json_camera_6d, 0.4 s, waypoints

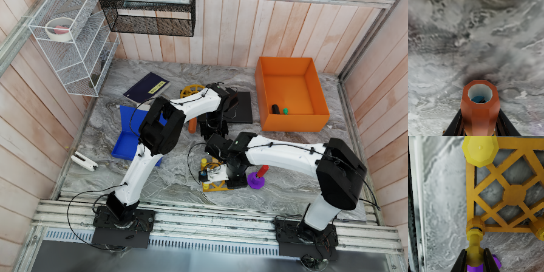R 98 158 879, -1 52 86, -11 -85 51, 18. L 37 25 1005, 0 66 75, 100 -6 6, 29. Camera 894, 1 -52 -85
{"right": {"position": [0.098, 0.158, 0.879], "rotation": [-0.994, 0.090, -0.064, -0.110, -0.852, 0.512], "gripper": 0.018}, "left": {"position": [0.037, 0.025, 1.005], "rotation": [-0.089, -0.746, 0.660, 0.996, -0.064, 0.062], "gripper": 0.029}}

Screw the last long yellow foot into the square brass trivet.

{"right": {"position": [0.100, 0.162, 0.886], "rotation": [-0.615, -0.687, 0.388, 0.788, -0.519, 0.330], "gripper": 0.011}, "left": {"position": [0.037, 0.026, 1.005], "rotation": [-0.092, -0.745, 0.660, 0.996, -0.065, 0.064], "gripper": 0.000}}
